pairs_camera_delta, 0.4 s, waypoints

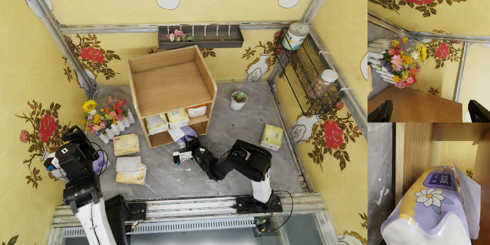R 14 89 1002, -50 -57 65, -15 -69 -71, 54. L -373 55 712, -41 -54 73, -16 -75 -64, 88. Camera 977, 0 -51 -86

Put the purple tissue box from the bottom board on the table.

R: position x=-8 y=+90 z=-103 rotation rx=+0.0 ry=-3.4 rz=-6.1 grip=-5 | L: position x=+0 y=+0 z=+0 rotation rx=+0.1 ry=+0.0 rz=+0.0 grip=+1
